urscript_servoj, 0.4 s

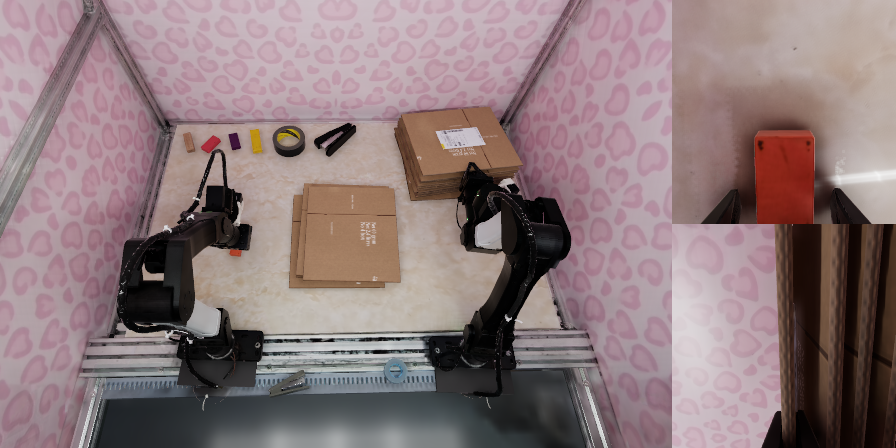R joints -5 115 38 72 1 91, 486 -344 112, 99 -8 -10, -10 1 -100, 7. L joints 2 84 37 -23 1 5, 284 309 14, 32 -1 -95, -5 -100 -1, 54. Camera -158 34 941, 48 0 -88, 3 -100 1
servoj([-0.0860, 2.0032, 0.6552, 1.2624, 0.0095, 1.5799]) # right
rq_move(235) # right
servoj([0.0266, 1.4714, 0.6400, -0.4012, 0.0220, 0.0864]) # left
rq_move(109) # left

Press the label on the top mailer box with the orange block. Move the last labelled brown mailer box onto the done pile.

servoj([-0.0791, 1.8958, 0.6773, 0.9682, 0.0071, 1.5754]) # right
rq_move(179) # right
servoj([0.0303, 1.3248, 0.8788, -0.8335, 0.0270, 0.0886]) # left
rq_move(107) # left
